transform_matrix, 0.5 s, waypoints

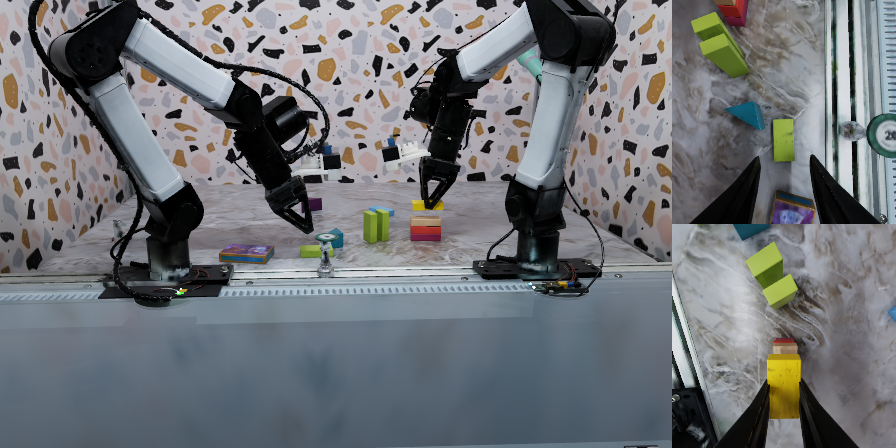R 197 -161 81, 1 23 -97, 100 -8 -1, 29. L 111 82 65, 3 -50 -86, -100 -6 0, 50. Camera -866 68 347, 96 -4 -28, -4 -100 0
right matrix: 0.084 0.996 0.006 0.197 0.971 -0.084 0.225 -0.161 0.225 -0.014 -0.974 0.081; gripper: 0.029
left matrix: 0.055 -0.998 0.026 0.111 -0.863 -0.061 -0.502 0.082 0.503 0.005 -0.864 0.065; gripper: 0.050

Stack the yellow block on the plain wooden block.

right matrix: 0.070 0.997 0.017 0.198 0.962 -0.072 0.262 -0.158 0.263 -0.002 -0.965 0.080; gripper: 0.000
left matrix: 0.049 -0.998 0.028 0.110 -0.871 -0.057 -0.489 0.083 0.490 0.000 -0.872 0.066; gripper: 0.051
